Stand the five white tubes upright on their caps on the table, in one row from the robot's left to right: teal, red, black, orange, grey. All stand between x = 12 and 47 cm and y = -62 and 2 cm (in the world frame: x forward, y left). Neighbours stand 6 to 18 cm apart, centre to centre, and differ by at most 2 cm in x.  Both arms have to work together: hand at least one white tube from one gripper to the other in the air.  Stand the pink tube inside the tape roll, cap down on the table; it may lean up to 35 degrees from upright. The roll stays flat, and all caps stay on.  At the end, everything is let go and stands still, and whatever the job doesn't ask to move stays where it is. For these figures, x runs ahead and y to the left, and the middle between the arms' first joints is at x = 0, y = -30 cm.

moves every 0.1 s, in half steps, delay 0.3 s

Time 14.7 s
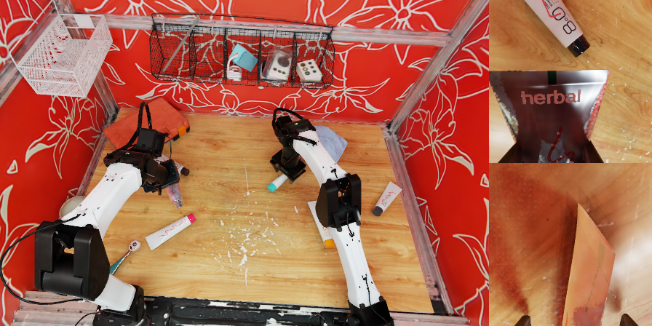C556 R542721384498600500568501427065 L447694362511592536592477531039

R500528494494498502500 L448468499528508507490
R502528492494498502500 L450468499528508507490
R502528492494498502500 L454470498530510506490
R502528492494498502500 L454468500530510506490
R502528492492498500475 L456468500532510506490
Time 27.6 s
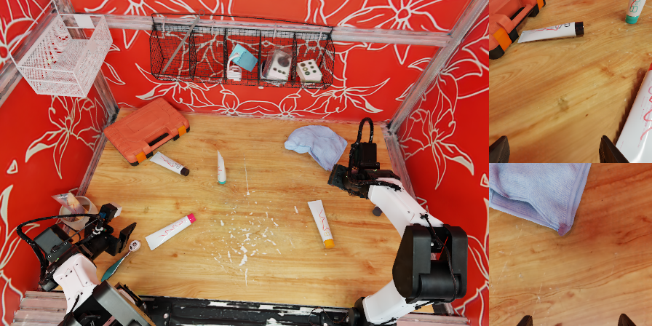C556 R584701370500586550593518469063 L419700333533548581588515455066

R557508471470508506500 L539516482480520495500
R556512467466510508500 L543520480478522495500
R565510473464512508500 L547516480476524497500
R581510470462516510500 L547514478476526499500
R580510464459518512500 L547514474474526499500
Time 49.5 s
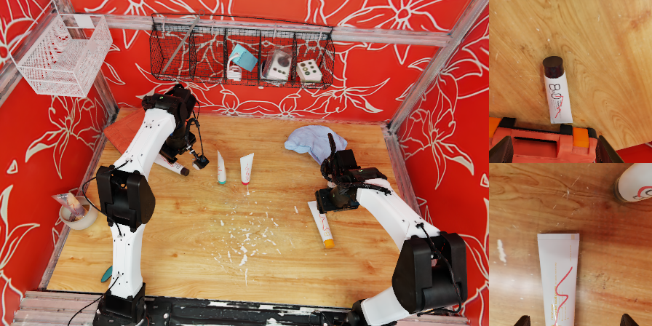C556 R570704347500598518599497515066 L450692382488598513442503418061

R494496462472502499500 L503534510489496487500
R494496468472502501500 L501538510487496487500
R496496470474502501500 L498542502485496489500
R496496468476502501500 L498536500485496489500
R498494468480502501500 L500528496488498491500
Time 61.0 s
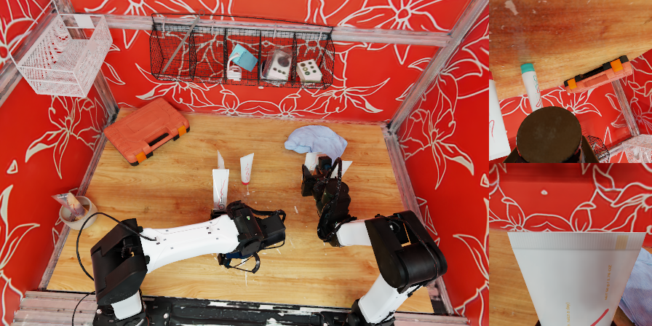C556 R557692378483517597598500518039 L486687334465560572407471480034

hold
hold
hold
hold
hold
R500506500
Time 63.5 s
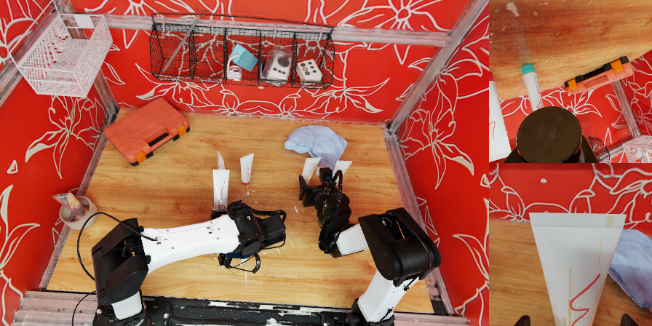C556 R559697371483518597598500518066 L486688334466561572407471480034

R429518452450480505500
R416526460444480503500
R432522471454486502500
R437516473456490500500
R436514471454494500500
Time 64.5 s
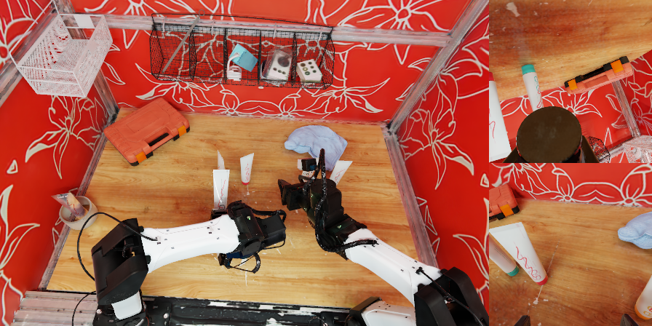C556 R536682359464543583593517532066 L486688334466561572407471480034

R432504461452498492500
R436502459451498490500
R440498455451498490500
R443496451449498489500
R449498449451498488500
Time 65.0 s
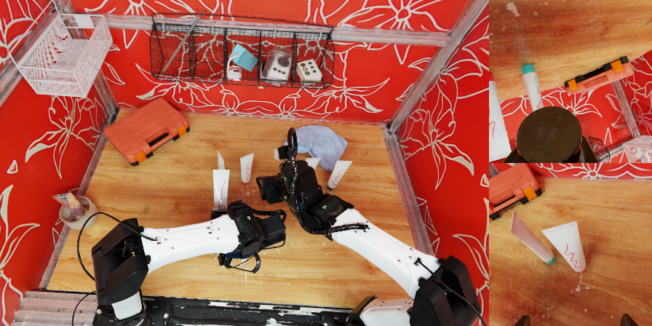C556 R519676356459559569591525533066 L486688334466561572407471480034

R449498439449496487500
R455500434447496487500
R465502438451496486500
R477504441455498486500
R487508445459498484500
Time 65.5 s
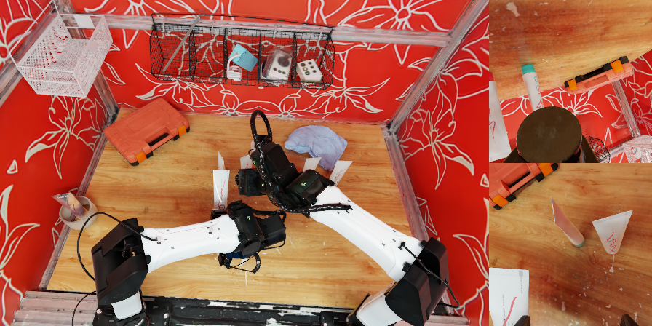C556 R504669351458574553591531528066 L486688334466561572407471480034

R489508448465496486500
R492508452469496486500
R496510456473496487500
R492504462473496487500
R488498465471496485500
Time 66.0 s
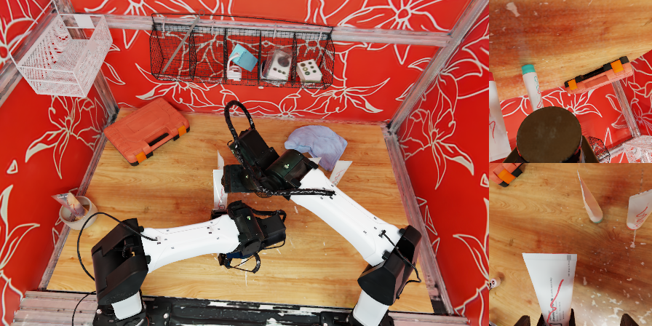C556 R496666346460584538591533523066 L486688334466561572407471480034

R492500468475496487500
R502512468479498487500
R516522465481498487500
R515518471487498489500
R507512478490496493500
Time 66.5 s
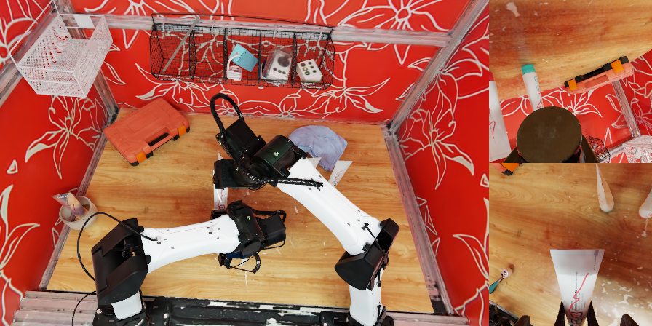C556 R492663344461587529592534521066 L486688334466561572407471480034

R505510482492496492500
R503508486494498494500
R501506490
R502504494
hold
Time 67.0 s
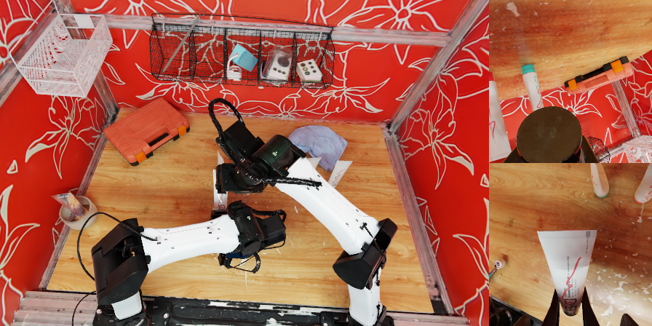C556 R493664341465590524593531519066 L486688334466561572407471480034

hold
hold
hold
R475508519509500510500
R450514537515500517500
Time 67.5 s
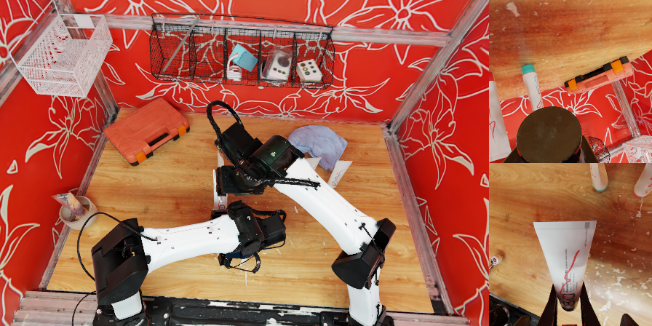C556 R494665340466591522593530519066 L486688334466561572407471480034

R448518537515502517500
R455536526511500509500
R465560516504500502500
R477564511
R484568507498500494500
R490560509498500494500
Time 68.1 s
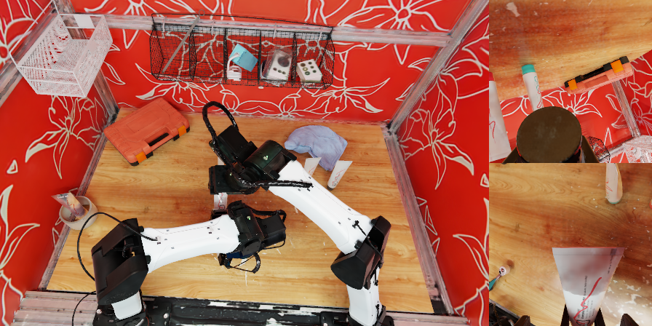C556 R488669343461588526592534521066 L486688334466561572407471480034

R494544506
R498534504500500496500
R498520504
R498512504
R500510504500500498475
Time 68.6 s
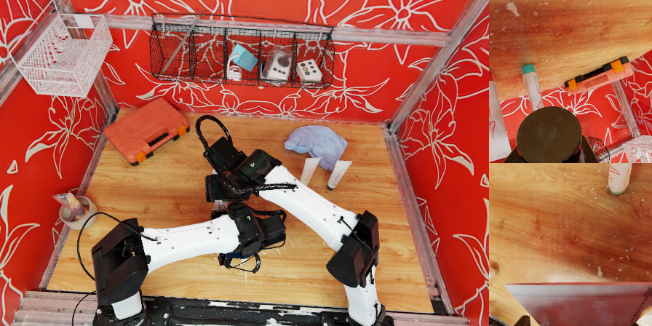C556 R486680343464591523593531520066 L486688334466561572407471480034

R502510502500500498475
R502506502500500498460
R500500502502500500466
R500498502502500500469
R500496502502500500469
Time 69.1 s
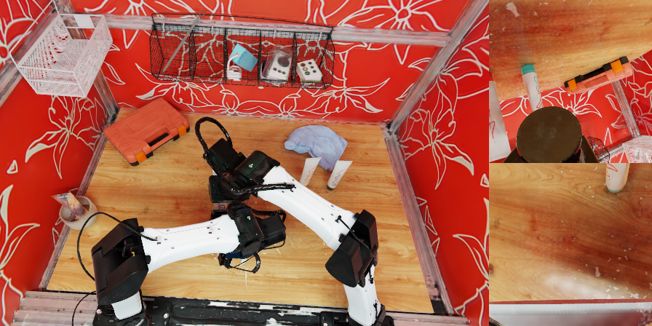C556 R486682344466591523593530520041 L486688334465561572407471480034

R500496502502500502469 L500500500500500500528
L500500500500500500528
L500498498500500500524
R500496502
R500496502 L499496490
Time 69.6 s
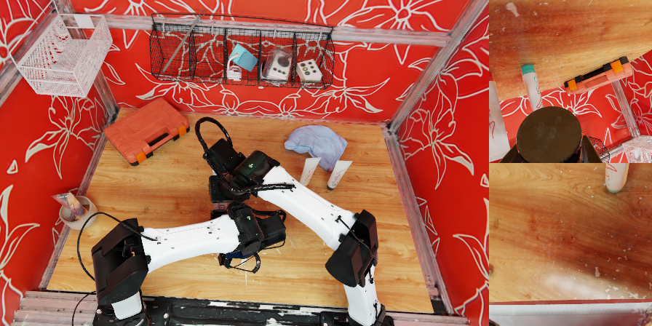C556 R486682344466591523593530520039 L486688334465561572407471480049

L501492482
R498500506 L500488462
R499506512 L495488446
R505508526 L471488443
R512512537 L447488449498496504500
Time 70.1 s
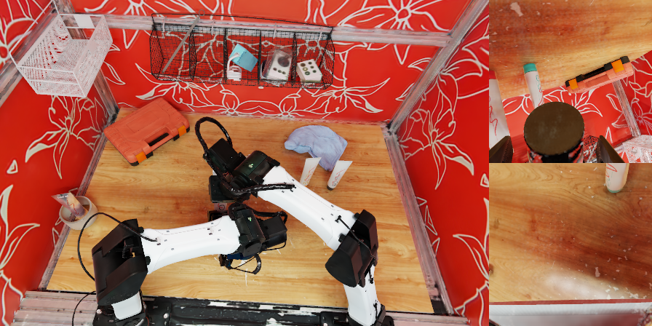C556 R486682344466591523593530520039 L487687333467561572406472480062

R529516549516502503490 L422486468498486502500
R541518560532504504490 L409486479498480502500
R557510561546506508490 L404488497496472502500
R560472571561506517490 L398494509496468504500
R560438583571506524490 L397496519496464504500
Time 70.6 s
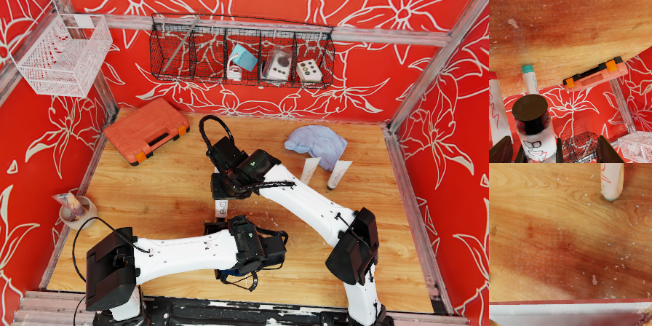C556 R488686347466591524593530520039 L484685325467559573406472480062

R561428591575506526490 L401496521496462502500
R542432578563504521490 L423498512494472502500
R542438572559504517490 L427500514494472502500
R548440570559504517490 L425500516494470502500
R549444560553506515490 L429500514494472502500
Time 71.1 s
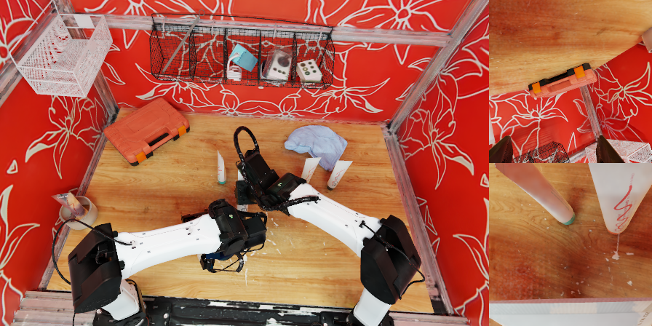C556 R504692354464581547593528523039 L468683330452559565412472461062

R559434565555508513490 L429500516494470502500
R558424571561508515490 L431500518494470502500
R549424562555506513490 L439500515494474502500
R555426565558508507490 L441498519496474502500
R554424569562510505490 L443500523494472502500
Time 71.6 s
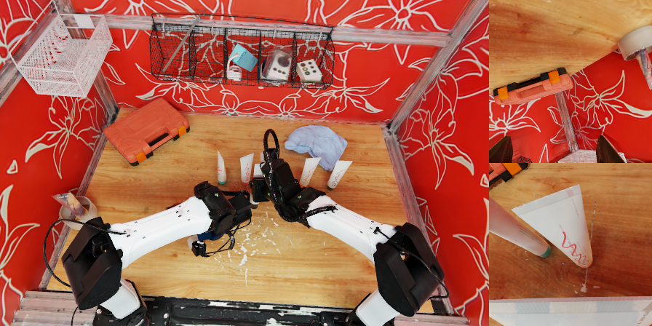C556 R515692362462566565593527527039 L456683335441560554421472445062

R545430556554508503490 L453502518494478502500
R545442556552514495490 L459502516494480502500
R537452552548516490490 L465502512494484502500
R537468550541518486490 L469502512494484502500
R534492540527516483490 L470502508494488502500
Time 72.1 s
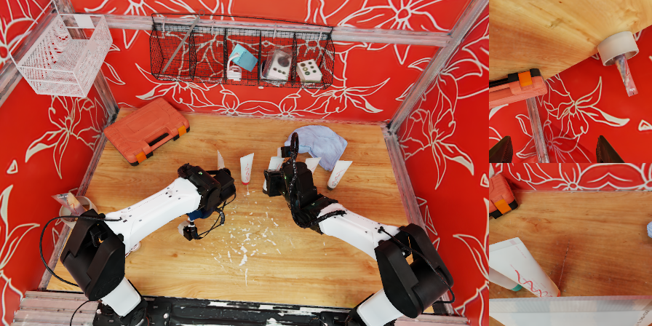C556 R526689371465548581594521528039 L445682341432560542433473430062

R530500533519514485490 L480502501494492502500
R523500525513512487490 L486502497494496502500
R519500521511512489490 L490502497494496502500
R517500517510510491490 L490502497494496502500
R515500517508510492490 L490502497494496502500
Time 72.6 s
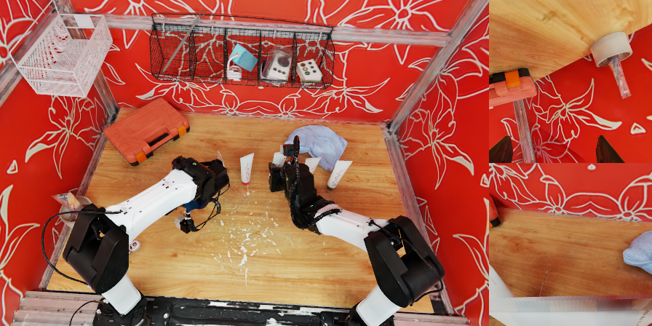C556 R529688377474538589597509525039 L441682344429560537439473425062

R513498517508508494490 L488502495494496502500
R511500517508508494490 L488502495494496502500
R509492516508506496490 L488502495494496502500
R507484516510506497490 L490502495494498502500
R505478516510506499490 L492502492494498502500
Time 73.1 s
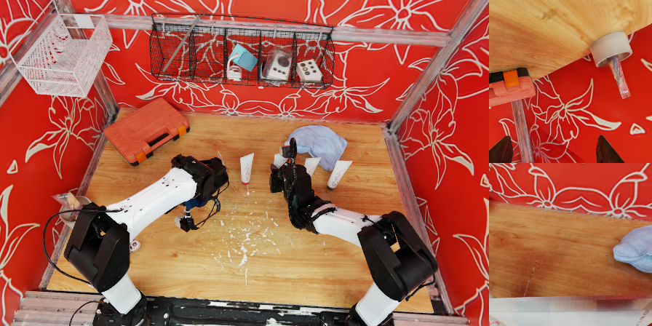C556 R531692378480540590598503521039 L441683345428560536440473425062

R505478514510504499490 L492500492494498502500
R505478516510504501490 L492500492494498502500
R505478516510504501490 L494500492494498502500
R501480512508502502490 L496502494
R501482510506502502490 L498502496
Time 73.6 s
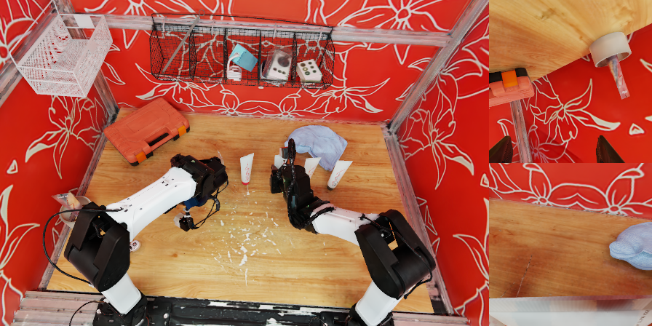C556 R532694379482540590598501519039 L440683345428560535441473424062

R500484508
R500490506
hold
hold
hold
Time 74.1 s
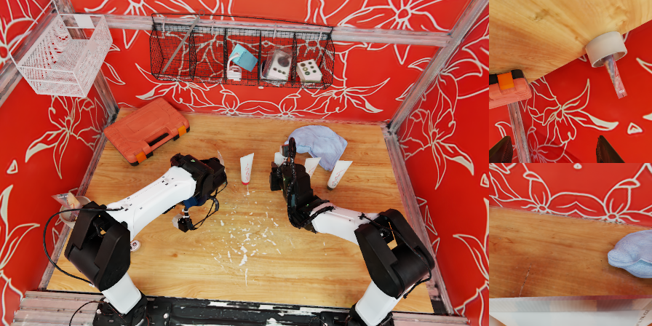C556 R532691380483537591598501519039 L439683344427560533441470424062

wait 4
R500514498
R500524496
R500536496
R502544494
R504546492
R503546490
R503534490
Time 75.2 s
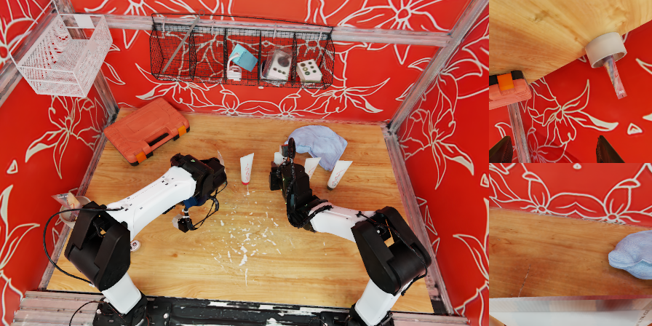C556 R532693381483536592598501518039 L439683344427560533442470424062

R504524492
R503518490500500500528
R503516490500500498528
R505516488498500498523
R505520486
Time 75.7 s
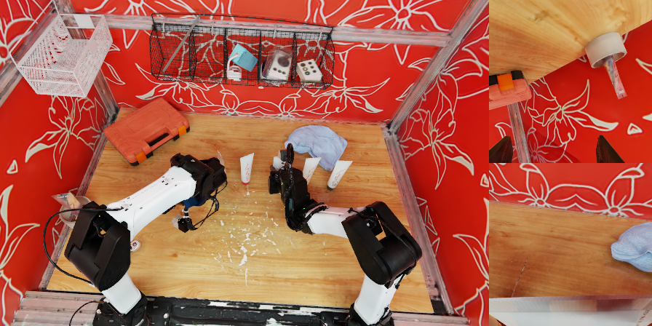C556 R532698381483536592598501518041 L439683344427560533442470424062

R507518476494500496500
R508512468494500496500
R511500447494500496500
R514480431
R514460425
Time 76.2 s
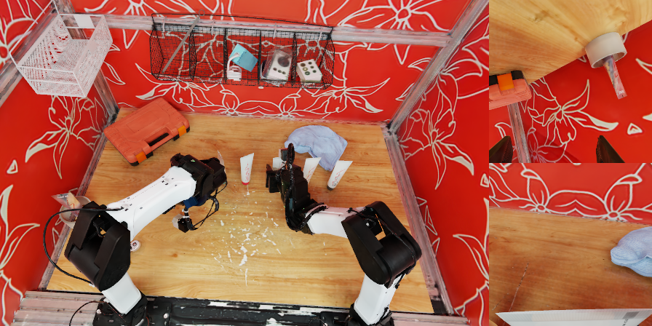C556 R532697381483534592598501518066 L439683344427560533442470424062

R510456425
R511466433494498498500
R511480437490500497500
R509496447488500495500
R508506456486500495500
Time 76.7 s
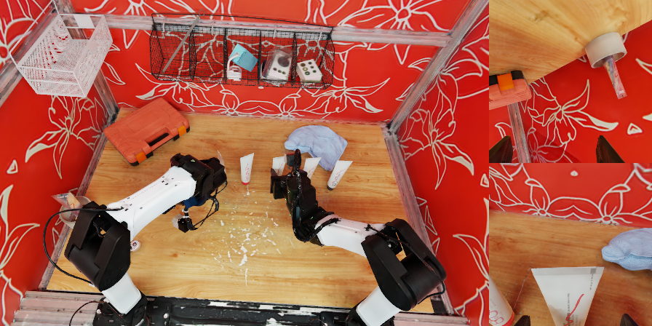C556 R534689372483532593598501518066 L439683344427560533442470424062

R508520466486500495500
R507526472488500495500
R503526476490500497500
R503522478492500496500
R503522478492498498500
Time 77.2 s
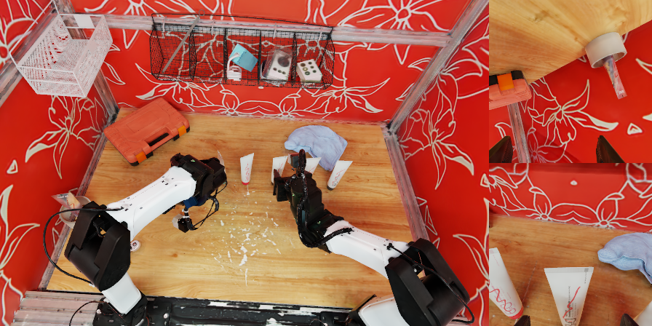C556 R535682367483532593598500517066 L439683344427560533442470424062

R503520478492498498500
R501518482494498498500
R497508488
R498504494
hold
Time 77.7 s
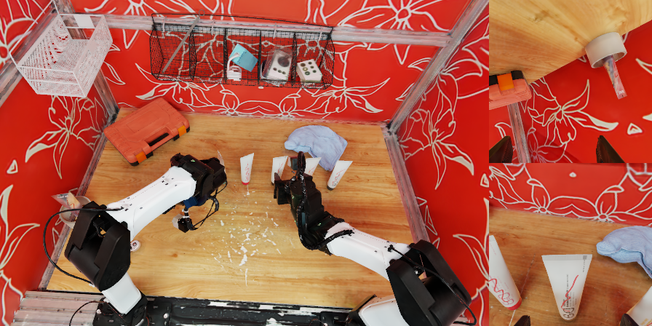C556 R536685365484535592599499517066 L439683344427560533442470424062

hold
hold
hold
hold
hold
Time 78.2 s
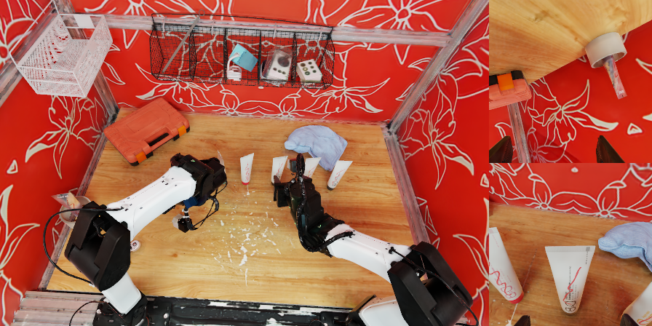C556 R536686364484536592598500518066 L439683344427560533442470424062

hold
hold
hold
hold
hold
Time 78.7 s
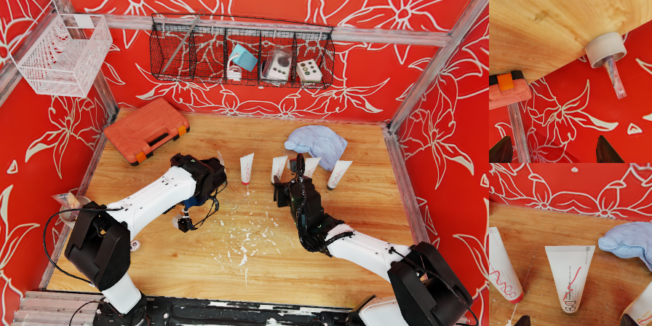C556 R536686364484536592598500518066 L439683344427560533442470424062

hold
hold
hold
hold
hold
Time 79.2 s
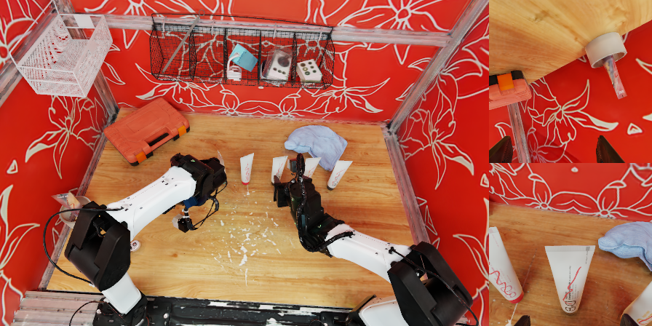C556 R536686364484537592598499518066 L439683344427560533442470424062

done
